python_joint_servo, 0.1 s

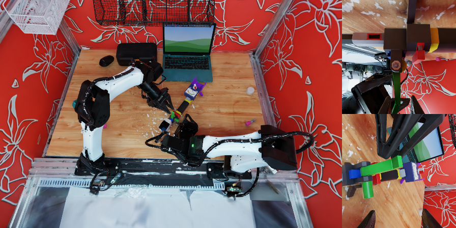R joints 80 76 36 -24 67 -3, 192 -92 131, 93 1 -36, 33 -42 85, 56. L joints -33 117 95 -69 53 -90, 245 -24 136, -44 -66 -60, 83 -55 -1, 26. Camera -154 -33 869, 46 0 -89, 2 -100 1
right.servo_j([1.400, 1.324, 0.637, -0.413, 1.161, -0.059])
right.gripper.move(0.056)
left.servo_j([-0.581, 2.042, 1.662, -1.200, 0.923, -1.563])
left.gripper.move(0.026)

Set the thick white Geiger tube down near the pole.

right.servo_j([1.258, 1.182, 0.561, -0.376, 1.090, -0.105])
left.servo_j([-0.535, 2.051, 1.725, -1.330, 0.919, -1.488])
